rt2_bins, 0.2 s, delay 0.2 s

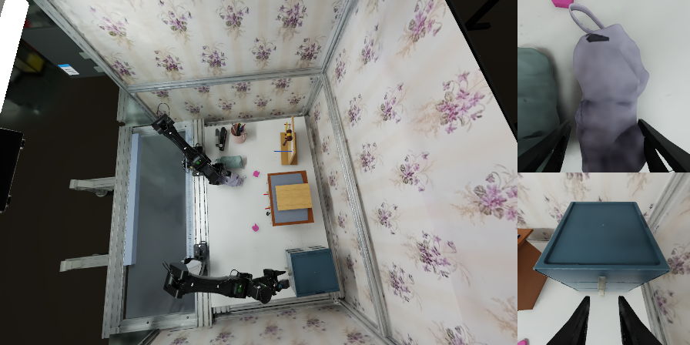R 442 -390 214, 85 2 -53, 2 -100 0, 35. L 157 178 35, 42 -10 -90, -29 -96 -3, 86. Camera 352 -168 1279, 3 27 -96, 99 -11 0

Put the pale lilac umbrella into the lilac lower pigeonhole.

0 128 128 128 128 128 128 153 128 128 128 127 128 128 8
